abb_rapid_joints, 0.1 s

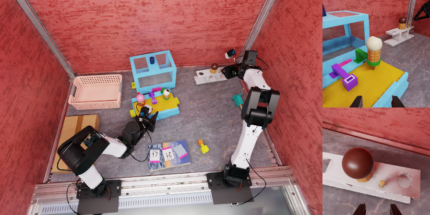R joints -17 128 106 -25 -27 -24, 579 -404 130, 72 24 -66, 32 -95 0, 24. L joints -43 99 25 67 -9 -2, 323 30 132, 82 -56 -11, -57 -82 0, 29. Camera -119 4 887, 53 -1 -85, -6 -100 -2
T_ROB_R: MoveAbsJ [-16.8,128.0,106.3,-25.4,-26.7,-24.4], vmax, fine, tool0;
T_ROB_R: g_MoveTo 24.3;
T_ROB_L: MoveAbsJ [-43.5,99.3,25.1,67.2,-9.4,-1.7], vmax, fine, tool0;
T_ROB_L: g_MoveTo 29.1;

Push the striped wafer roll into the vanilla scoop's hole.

T_ROB_R: MoveAbsJ [-17.5,128.5,106.5,-25.6,-27.0,-24.3], vmax, fine, tool0;
T_ROB_R: g_MoveTo 23.6;
T_ROB_L: g_MoveTo 30.0;
